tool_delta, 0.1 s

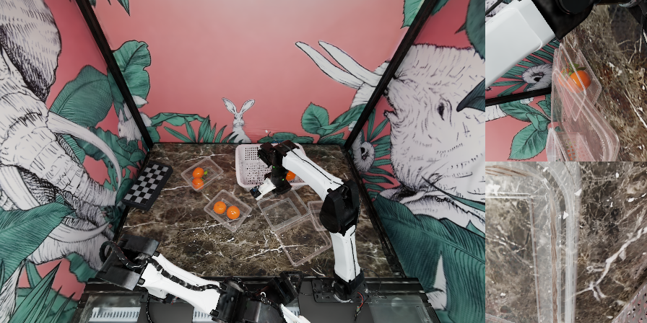R 148 743 448, 4 100 -8, -43 9 90, 9. L 159 694 122, 79 36 49, -31 93 -18, 79. Camera 882, 1 77 64, 100 -1 0

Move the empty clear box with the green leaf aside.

R493506489496502515491 L500500500500500500501
